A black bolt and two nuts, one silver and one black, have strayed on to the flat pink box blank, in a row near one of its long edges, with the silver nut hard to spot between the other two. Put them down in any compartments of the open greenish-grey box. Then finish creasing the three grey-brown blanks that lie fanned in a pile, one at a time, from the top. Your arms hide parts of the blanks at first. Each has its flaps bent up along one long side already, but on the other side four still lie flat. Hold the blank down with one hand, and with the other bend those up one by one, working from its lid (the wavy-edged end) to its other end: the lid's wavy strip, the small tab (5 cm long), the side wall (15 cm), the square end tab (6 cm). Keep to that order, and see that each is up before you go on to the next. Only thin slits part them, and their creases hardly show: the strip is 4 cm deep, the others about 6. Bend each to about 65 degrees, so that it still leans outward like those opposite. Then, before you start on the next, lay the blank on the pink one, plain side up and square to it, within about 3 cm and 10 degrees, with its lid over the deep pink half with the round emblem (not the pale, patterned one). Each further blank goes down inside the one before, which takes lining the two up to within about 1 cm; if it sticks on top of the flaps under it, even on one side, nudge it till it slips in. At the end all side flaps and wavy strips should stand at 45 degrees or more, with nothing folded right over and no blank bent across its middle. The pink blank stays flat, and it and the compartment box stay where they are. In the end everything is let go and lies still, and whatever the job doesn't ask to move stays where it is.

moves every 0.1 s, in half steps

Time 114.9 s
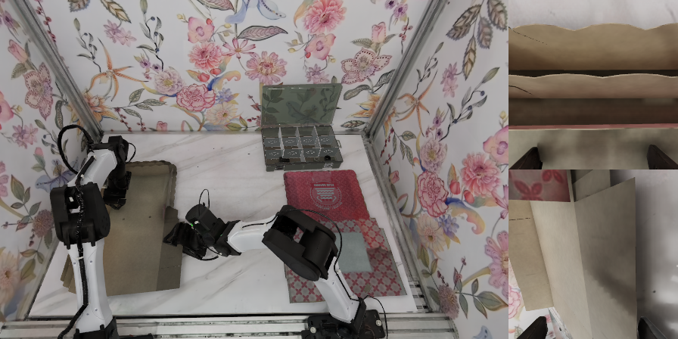C552 R445713340421561507560580492070 L388721385472596497489500599081

R494460498502498505500 L501516498
R497464497502498505500 L501514498
R498466495 L501514498
R498466495 L501514498
R498466495 L501516498
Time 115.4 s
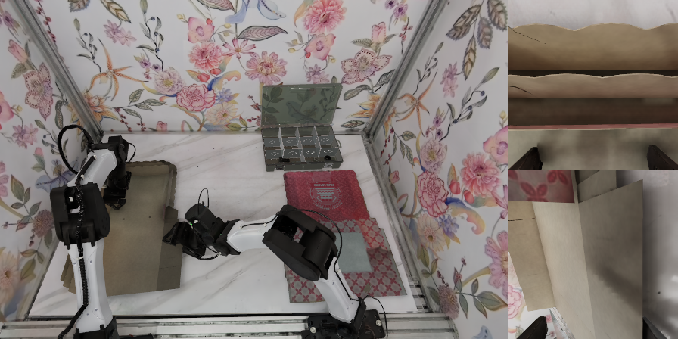C552 R444713340421560507560580493070 L388721385472596497489500599081

R498466495 L501516498
R500468496 L501514498
R500476496 L501516498
R502490496 L501516498
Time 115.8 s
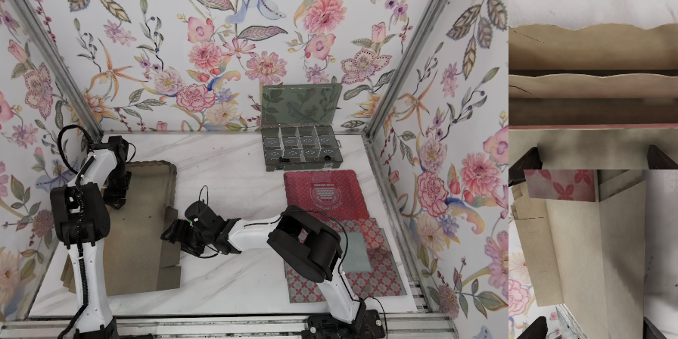C552 R444708340419558508558581494070 L388721385472596497489500599081

R502504496 L501514498
R503510497 L501514498
R503508499 L501516498
R503508499 L501516498
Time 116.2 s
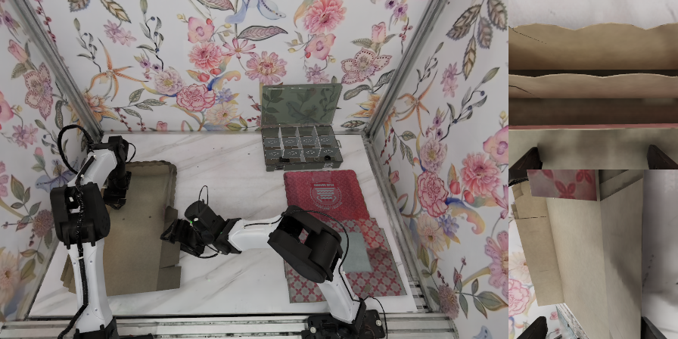C552 R444708340419558508558581494070 L388721385472596497489500599081

R501508498 L501514498
R501506498 L501514498
R501506498 L501514498
R501506498 L501514498
R501506498 L501516498
R500506500 L501514498
R492494499499500502500 L501516498
R484482497499500506500 L501514498
R476472496500500509500 L501514498
R468462497502500512500 L501514498
R467464501502502512500 L501516498
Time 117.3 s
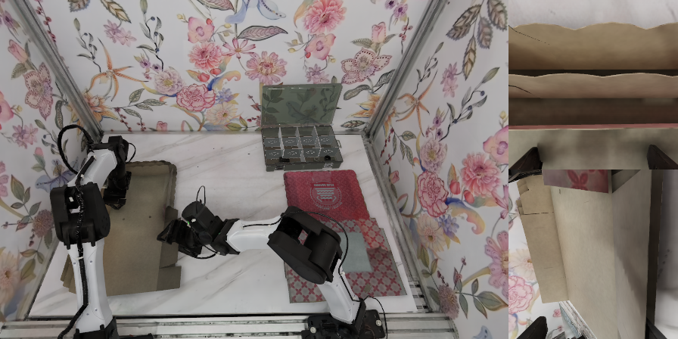C552 R442705339418557507556582494070 L388721385472596497489500599081

R471470502500502509500 L501516498
R474478504501502507500 L501516498
R475484507499502506500 L501516498
R478490506 L501514498
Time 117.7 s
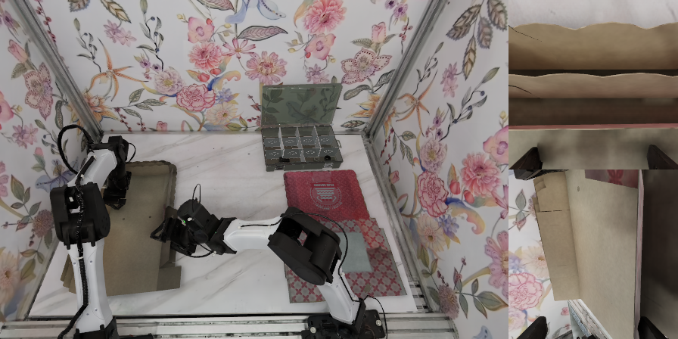C552 R438701338416553507553585495070 L388721385472596497489500599081

R482498505 L501514498
R487508505 L501514498
R492514503 L501516498
R496518505 L501516498
